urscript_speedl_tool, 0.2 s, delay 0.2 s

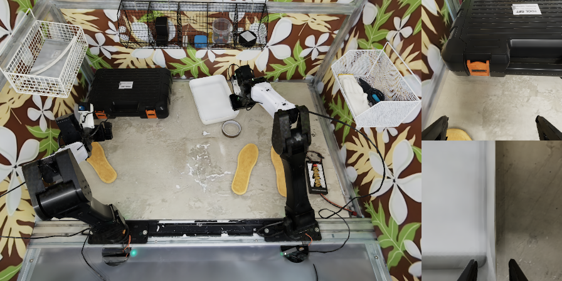R 143 814 683, -11 91 40, 96 -1 28, 31. L -432 768 531, -5 56 83, 100 0 6, 90. Camera 871, 2 85 52, 100 -2 0

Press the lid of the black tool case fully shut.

speedl(in_tool([0.004, 0.000, 0.000, -0.02, 0.00, -0.01]), a=5) # right
rq_move(197) # right
speedl(in_tool([0.000, 0.000, 0.000, 0.00, 0.00, 0.00]), a=5) # left
rq_move(0) # left
